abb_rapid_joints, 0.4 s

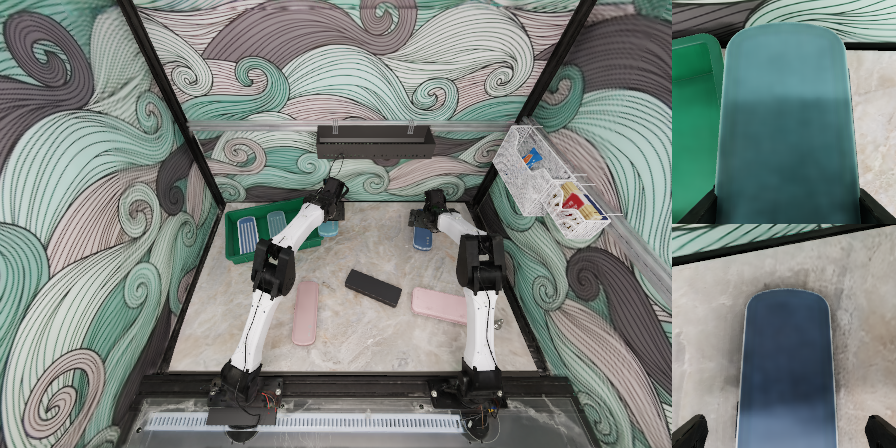R joints 2 135 106 -23 9 13, 595 -306 54, 60 -13 -79, -23 -97 -1, 94. L joints -25 141 133 -45 -16 -21, 579 89 127, 63 1 -78, 2 -100 0, 74. Camera -128 50 895, 65 1 -76, 1 -100 -1
T_ROB_R: MoveAbsJ [1.7,135.5,105.9,-23.4,9.3,12.8], vmax, fine, tool0;
T_ROB_R: g_MoveTo 93.5;
T_ROB_L: MoveAbsJ [-25.1,141.4,132.7,-45.1,-15.7,-20.9], vmax, fine, tool0;
T_ROB_L: g_MoveTo 74.2;

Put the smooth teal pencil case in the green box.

T_ROB_R: g_MoveTo 93.7;
T_ROB_L: MoveAbsJ [-18.6,140.8,130.6,-42.0,-18.3,-21.7], vmax, fine, tool0;
T_ROB_L: g_MoveTo 33.7;
